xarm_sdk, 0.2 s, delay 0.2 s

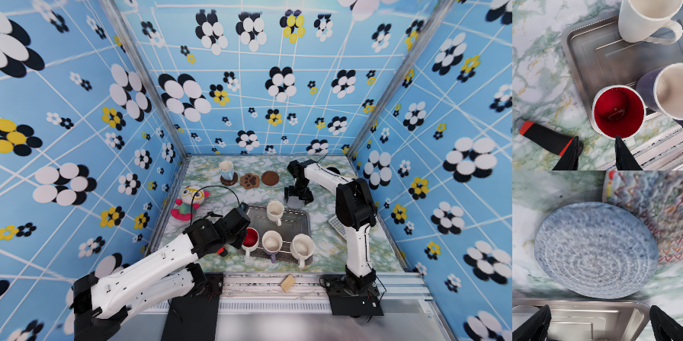R 355 -140 48, -16 2 -99, -12 -99 0, 91. L 164 141 156, 39 -22 -90, -46 -89 2, 34. Camera -46 67 798, 64 1 -77, 0 -100 -1
right.set_servo_cartesian([355.5, -140.4, 47.7, -180.0, 9.4, -7.0])
right.set_gripper_position(837)
left.set_servo_cartesian([164.2, 140.7, 156.4, 178.9, -26.4, -27.1])
left.set_gripper_position(313)

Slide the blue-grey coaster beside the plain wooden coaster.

right.set_servo_cartesian([346.0, -138.8, 42.5, -180.3, 12.2, -6.5])
right.set_gripper_position(841)
left.set_servo_cartesian([164.7, 149.0, 155.0, 180.4, -27.0, -26.0])
left.set_gripper_position(317)
